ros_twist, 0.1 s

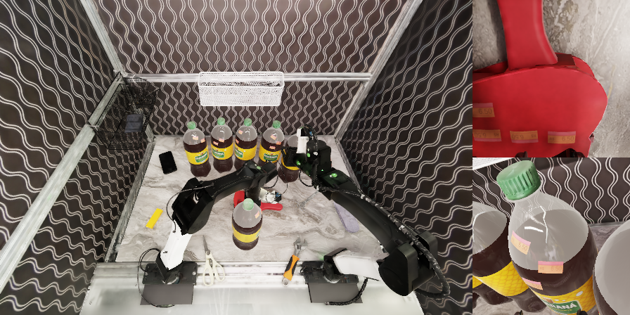R 391 -150 290, 87 32 -38, 20 -93 -32, 35. L 258 -15 84, 2 -2 -100, -100 8 -2, 29. Camera -124 57 884, 62 -1 -78, -1 -100 0

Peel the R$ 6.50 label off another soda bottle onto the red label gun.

right_twist: {linear: {x: 0.000, y: 0.000, z: 0.000}, angular: {x: 0.00, y: 0.00, z: 0.00}}
right_gripper: {position: 0.034}
left_twist: {linear: {x: 0.147, y: 0.035, z: 0.178}, angular: {x: -0.37, y: -0.25, z: 0.78}}
left_gripper: {position: 0.031}
